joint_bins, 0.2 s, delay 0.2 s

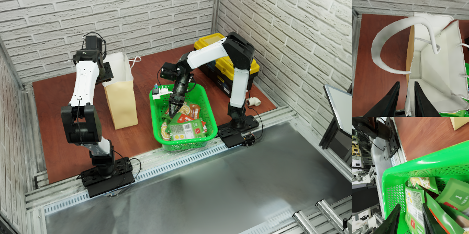R joints 45 92 56 -51 -44 -16, 115 -28 105, -45 53 -71, 71 -27 -65, 40. L joints -20 63 73 -64 -3 -15, 262 218 271, 57 -14 -81, -10 -99 11, 27. Camera -738 326 1025, 64 -28 -71, -40 -92 0

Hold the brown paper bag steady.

128 128 128 128 128 128 116 128 128 128 128 128 128 76
